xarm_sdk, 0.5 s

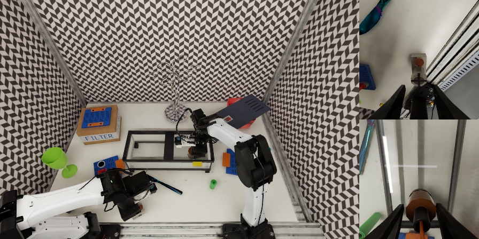R 340 -103 78, 1 26 -97, 100 0 1, 62. L 81 156 96, 1 -1 -100, -87 -49 0, 51. Camera -119 -37 889, 63 0 -78, 0 -100 -1
right.set_servo_cartesian([339.6, -103.1, 77.9, 179.6, -15.2, 90.1])
right.set_gripper_position(547)
left.set_servo_cartesian([81.2, 155.8, 96.4, -179.8, -0.6, -60.7])
left.set_gripper_position(451)

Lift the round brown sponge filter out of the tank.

right.set_servo_cartesian([341.5, -101.5, 79.0, 179.1, -15.3, 90.2])
right.set_gripper_position(395)
left.set_servo_cartesian([81.2, 155.8, 96.4, -179.9, -0.5, -60.7])
